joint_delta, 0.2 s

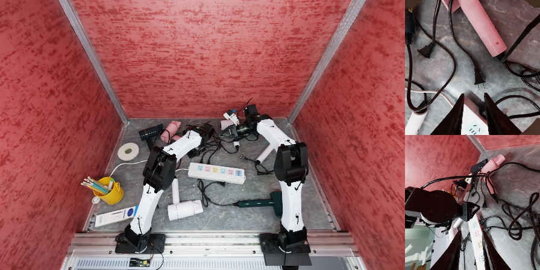R joints 11 130 113 -48 -64 -8, 461 -56 182, 0 91 -42, 58 -34 -74, 35. L joints -32 133 113 -65 -22 -66, 424 104 65, 25 28 -93, 56 -82 -10, 36. Camera -90 44 877, 62 0 -78, 0 -100 0

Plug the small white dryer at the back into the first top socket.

R500500500500500500501 L502529571459500403504
